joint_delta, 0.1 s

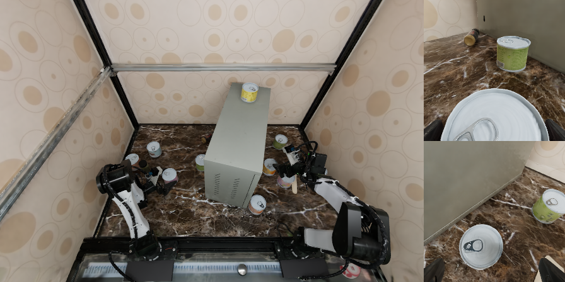R joints -13 74 36 -1 -28 -30, 358 -297 140, 76 32 -56, 46 -88 12, 92. L joints 25 120 22 69 71 27, 331 281 44, 65 -75 -16, -75 -66 2, 92. Camera -127 69 872, 65 -2 -76, -1 -100 1

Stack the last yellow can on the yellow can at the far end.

R499516479506508473501
